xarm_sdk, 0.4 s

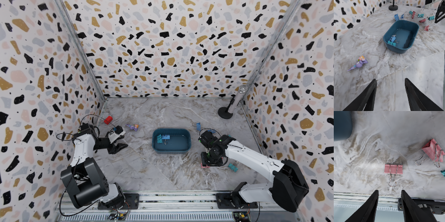R 167 -168 78, -1 5 -100, 1 -100 -5, 43. L 265 296 153, 39 -70 -59, -87 -49 0, 60. Camera -123 74 891, 64 -2 -77, -1 -100 2
right.set_servo_cartesian([166.5, -167.6, 78.4, -177.2, 0.3, 0.5])
right.set_gripper_position(403)
left.set_servo_cartesian([265.4, 295.8, 153.4, 179.6, -53.5, -60.4])
left.set_gripper_position(555)

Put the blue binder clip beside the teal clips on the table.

right.set_servo_cartesian([219.4, -93.8, 120.2, -187.0, -7.1, 33.5])
right.set_gripper_position(366)
left.set_servo_cartesian([265.3, 295.7, 153.4, 179.6, -53.5, -60.4])
left.set_gripper_position(559)
